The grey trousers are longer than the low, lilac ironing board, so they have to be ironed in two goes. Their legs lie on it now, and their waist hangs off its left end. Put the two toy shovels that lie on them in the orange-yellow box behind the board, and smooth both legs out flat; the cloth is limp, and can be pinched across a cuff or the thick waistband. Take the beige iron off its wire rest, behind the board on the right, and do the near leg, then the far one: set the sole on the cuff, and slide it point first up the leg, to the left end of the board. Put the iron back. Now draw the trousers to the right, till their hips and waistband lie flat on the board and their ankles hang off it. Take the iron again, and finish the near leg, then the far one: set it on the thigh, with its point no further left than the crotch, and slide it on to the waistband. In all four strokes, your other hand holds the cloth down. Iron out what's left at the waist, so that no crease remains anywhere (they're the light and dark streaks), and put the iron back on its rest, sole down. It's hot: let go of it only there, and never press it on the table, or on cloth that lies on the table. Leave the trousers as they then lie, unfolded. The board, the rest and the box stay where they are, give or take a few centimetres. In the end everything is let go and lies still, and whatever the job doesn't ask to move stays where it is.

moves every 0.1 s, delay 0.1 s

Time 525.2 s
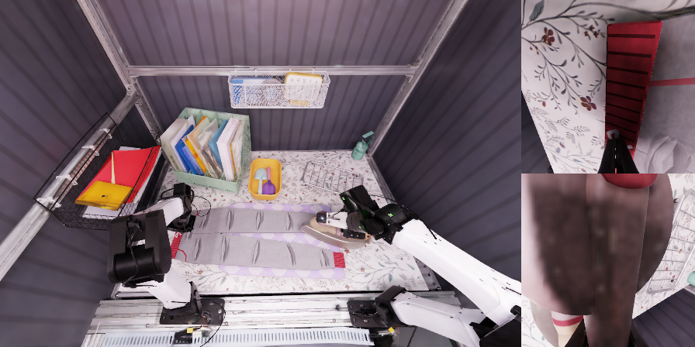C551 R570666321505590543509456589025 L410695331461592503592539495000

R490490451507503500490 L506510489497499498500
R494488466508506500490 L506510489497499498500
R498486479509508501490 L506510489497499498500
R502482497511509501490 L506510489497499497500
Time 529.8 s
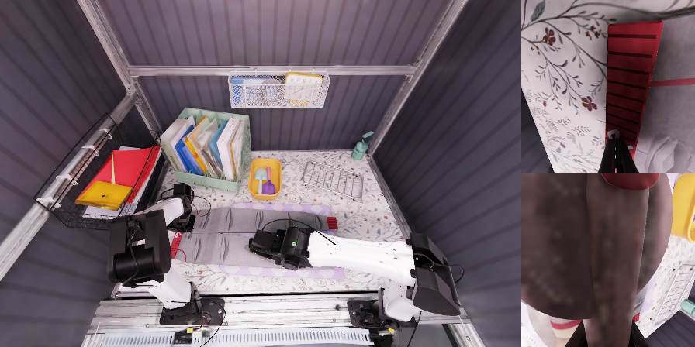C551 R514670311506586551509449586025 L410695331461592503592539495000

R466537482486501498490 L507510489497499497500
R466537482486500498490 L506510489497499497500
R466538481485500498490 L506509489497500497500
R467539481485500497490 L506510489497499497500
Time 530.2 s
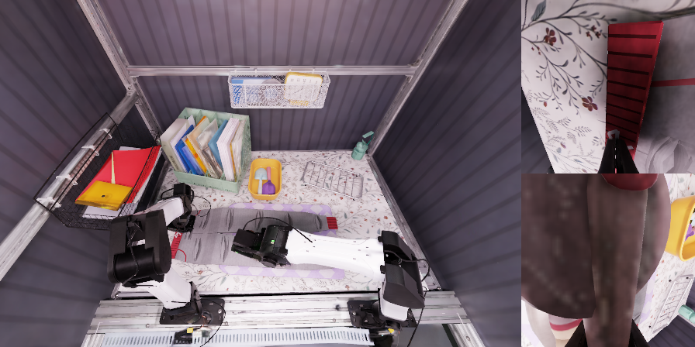C551 R502670312505586551510448585025 L410695331461592503592539495000

R467541480485500497490 L506509489497499497500
R469544480485500496490 L506509489497499497500
R473543479485500496490 L506509489497500497500
R482545478485500496490 L506509489497499497500
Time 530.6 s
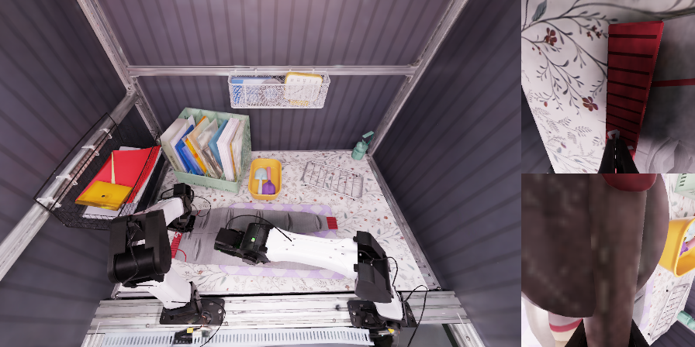C551 R490670314505585552511448585025 L409695331461592503592540495000

R496530482488500495490 L506509489497499497500
R506516487492499494490 L507509489497500497500
R507517486492499494490 L507509489497500497500
R508519485491499495490 L507509489497499497500
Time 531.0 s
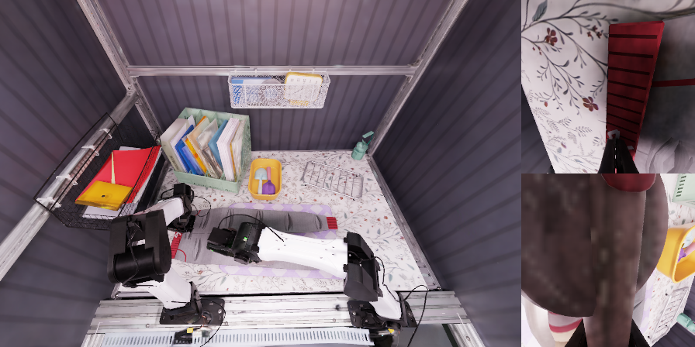C551 R488670314505585552511448585025 L409695331460592503592540495000

R508521485491499495490 L507509489497499497500
R508523485491499494490 L507509489497500497500
R500500500500500500490 L507509489497500497500
L507509489497499497500
L507509489497499497500
L507509488497500497500
R502501499 L507509489497500497500
R502502499 L507509489497500497500
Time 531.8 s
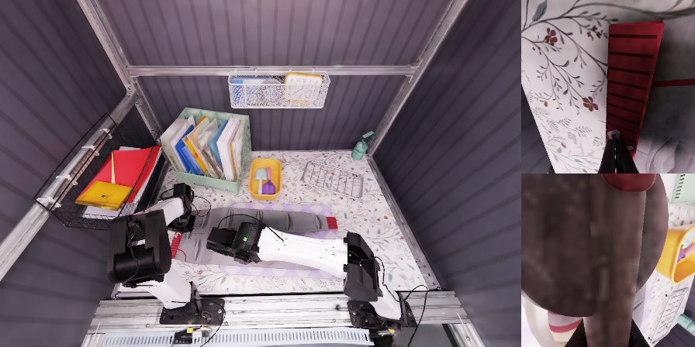C551 R488670314504585552512448585025 L409695331460592503592540495000

R502502499 L507509489497499497500
R502502499 L507509489497500497500
R502502499 L507509489497500497500
R502501499 L507509489497499497500
R502501499 L507509489497499497500
R502501499 L507509489497500497500
R503495500500500499490 L507509489497500497500
R503489501501500500490 L507509489497499497500
R509478501 L507509489497499497500
R515468501 L506509489497499497500
R535466507 L507509489497500497500
R553465514501499500490 L507509489497500497500
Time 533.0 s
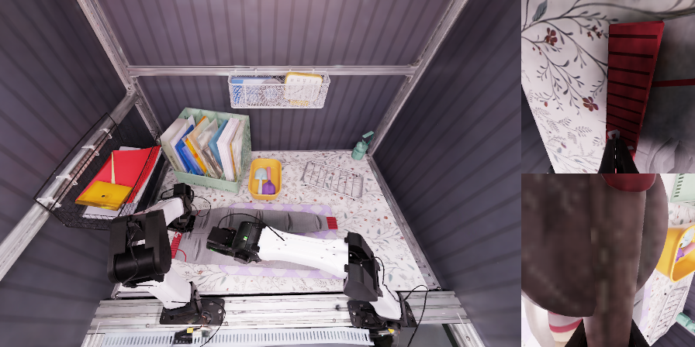C551 R489668314505585552511448585025 L409695331460592503592540495000

R570468520501498501490 L507509489497499497500
R576473528500498501490 L507509489497499497500
R574483529500497501490 L507509489497500497500
R565491526500495503490 L507509489497500497500
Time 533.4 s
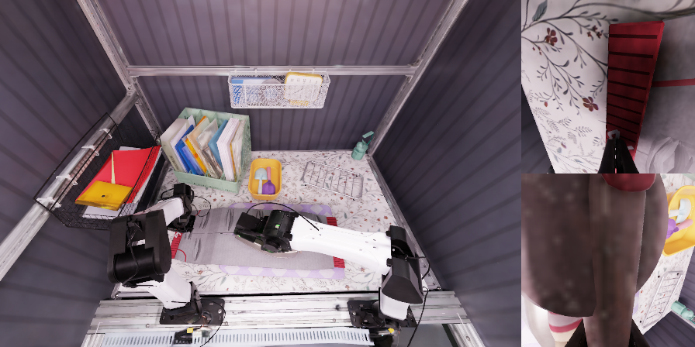C551 R514662322509586551511448585025 L409695331460592503592540495000

R560496522499493503490 L507509489497500497500
R557496520499492504490 L507509489497500497500
R556495521499492504490 L507509489497499497500
R557495522500492504490 L507509489497499497500
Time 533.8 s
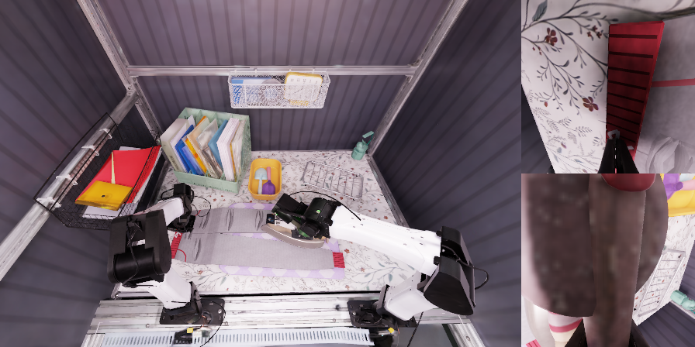C551 R537662329509587549510451586025 L409695331460592503592540495000

R558496523500492503490 L507509489497500497500
R558497522500491503490 L507509489497500497500
R551499520500490503490 L507509489497499497500
R543499518501489503490 L507509489497499497500
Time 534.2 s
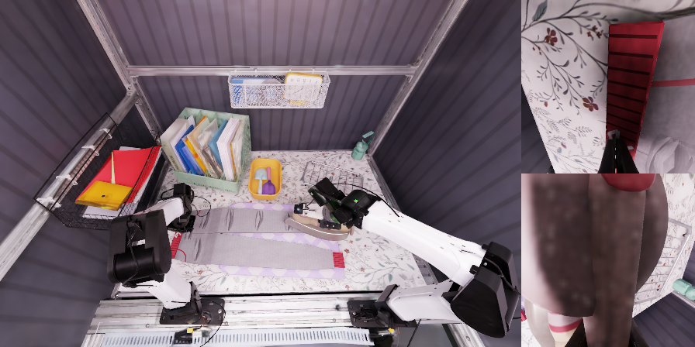C551 R561662336512588546510453588025 L409695331460592503592540495000

R527499514502488504490 L507509489497500497500
R513498511502488505490 L507509489497500497500
R499497508503490507490 L507509489497499497500
R491496507504492507490 L507509488497499497500
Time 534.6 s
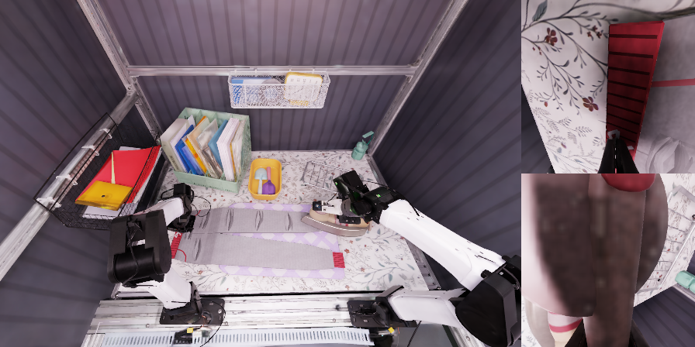C551 R573663338512589544505455589025 L409695331460592503592540495000

R488495506505493507490 L507509489497499497500
R489495505505495507490 L507509489497500497500
R490496505504496507490 L507509489497500497500
R490496504504496507490 L507509489497499497500
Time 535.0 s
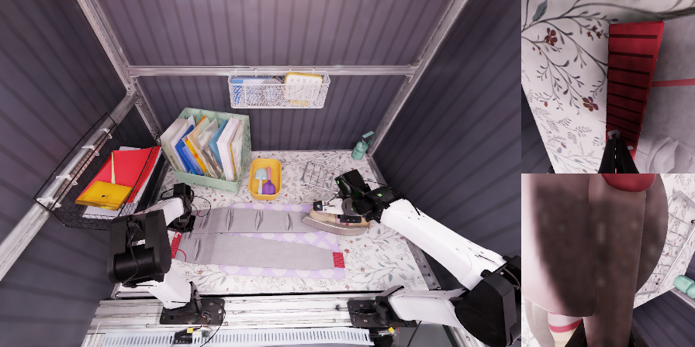C551 R572663339510589544503455589025 L409695331460592503592540495000

R491495504504497506490 L507509489497499497500
R493496505504498505490 L507509489497499497500
R496497505503499503490 L507509489497500497500
R498499504 L506509489497500497500
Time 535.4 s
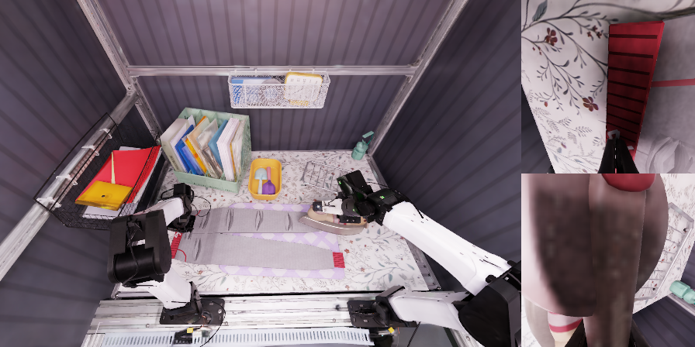C551 R570662339504588547502453588025 L409695331460592503592540495000

R499500502 L507509489497500497500
L507509489497499497500
L507509489497499497500
L507509489497500497500
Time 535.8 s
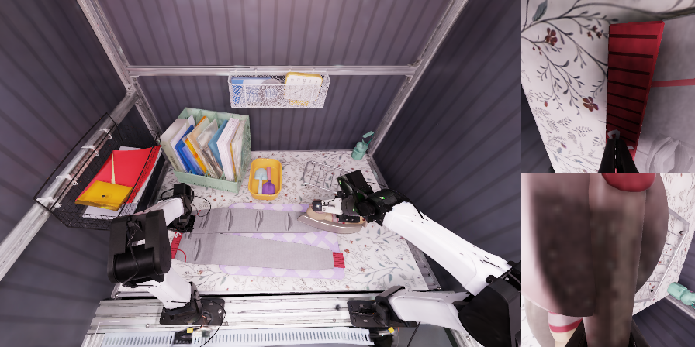C551 R569662340503588548502452588025 L409695331460592503592540495000

R501506500 L507509489497500497500
R500514500 L507509489497499497500
R500521500500501501490 L507509489497499497500
R500524501 L507509489497500497500
R501528492495501500490 L507509489497500497500
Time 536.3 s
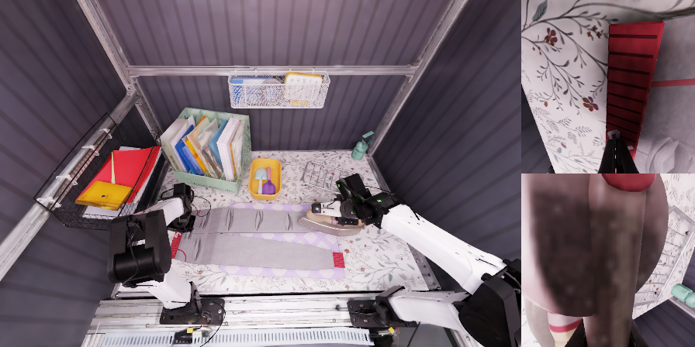C551 R570668339504588547502453588025 L409695331460592503592540495000

R503531483491500499490 L506509489497499497500
R505537472486500498490 L507509489497499497500
R507540468484500497490 L507509489497500497500
R494542467479498498490 L507509489497500497500
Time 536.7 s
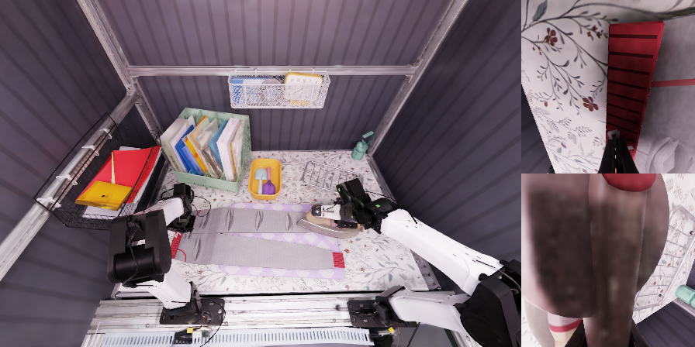C551 R570670338502587549505451587025 L409695331460592503592540495000

R481543467475496500490 L507509489497500497500
R472542469475496498490 L507509489497499497500
R464540469476496498490 L507509489497499497500
R462538466476496497490 L507509489497500497500
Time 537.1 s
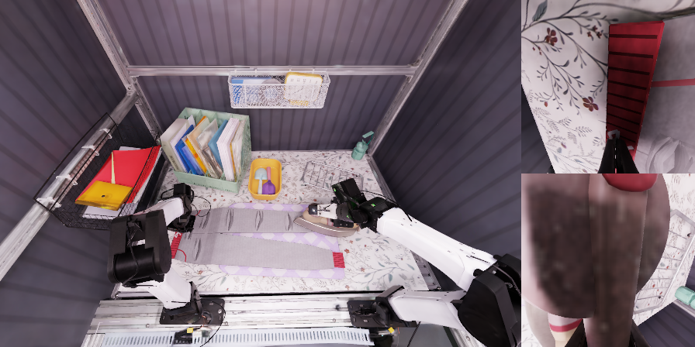C551 R564670340502587549505451587025 L409695331460592503592540495000

R465535466477497496490 L507509489497500497500
R467534467478498496490 L507509489497499497500
R468534468479498495490 L507510488497499497500
R468535470481499494490 L507509489497500497500
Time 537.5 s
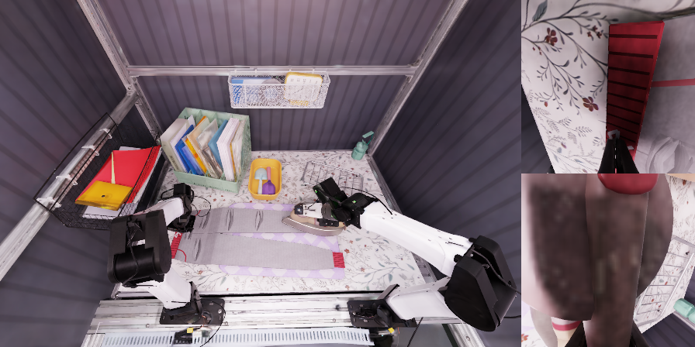C551 R552670340501588547504453588024 L409695331460592503592540495000

R468535472481499494490 L507509489497500497500
R469534473482499494490 L507509489497499497500
R470534473483499493490 L507509489497499497500
R470534474483499493490 L507509489497500497500
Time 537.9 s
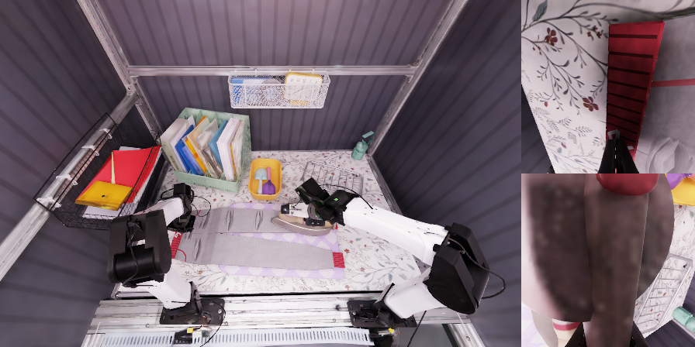C551 R540670340501589546504454589024 L409695331460592503592540495000

R469534474484499493490 L507509489497500497500
R469536475484500492490 L507509489497500497500
R470534476485500492490 L507509489497499497500
R469534476485499492490 L507509489497499497500
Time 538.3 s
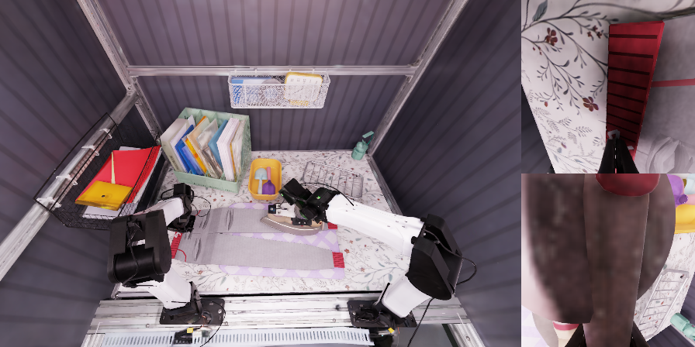C551 R529670341501589546504454589024 L409695331460592503592540496000

R469531476485499492490 L507509489497500497500
R470531477485500492490 L507509489497500497500
R470534477486500492490 L507509489497499497500
R471536478487500491490 L507509489497499497500
